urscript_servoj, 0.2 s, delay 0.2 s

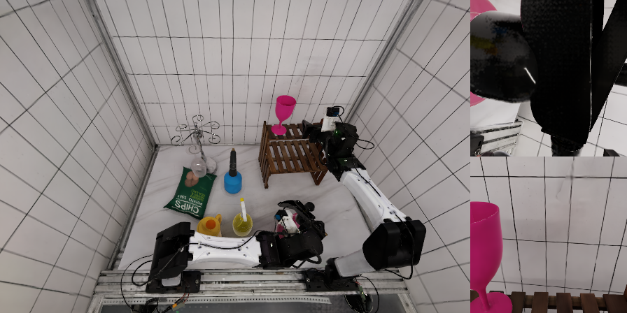R joints 4 87 78 7 -1 0, 496 -259 400, 99 10 -5, 10 -100 0, 92. L joints -86 100 77 -6 -28 -106, 113 -199 239, 52 -74 -43, 26 -34 90, 66. Camera -117 84 894, 65 -2 -76, -1 -100 2
servoj([0.0718, 1.5187, 1.3591, 0.1154, -0.0176, 0.0064]) # right
rq_move(1) # right
servoj([-1.5088, 1.7441, 1.3359, -0.0973, -0.4925, -1.8424]) # left
rq_move(73) # left

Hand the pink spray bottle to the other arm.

rq_move(0) # right
servoj([-1.4849, 1.7869, 1.3892, -0.0704, -0.4564, -1.8161]) # left
rq_move(74) # left
